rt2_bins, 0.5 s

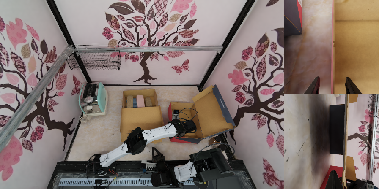R 106 -38 71, 91 38 -17, 17 4 98, 0. L 293 -179 84, 67 1 -74, -3 -100 -4, 39. Camera -102 31 887, 64 2 -77, 4 -100 0

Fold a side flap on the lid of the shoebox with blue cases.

0 128 128 128 128 128 128 255 109 123 173 106 116 129 96
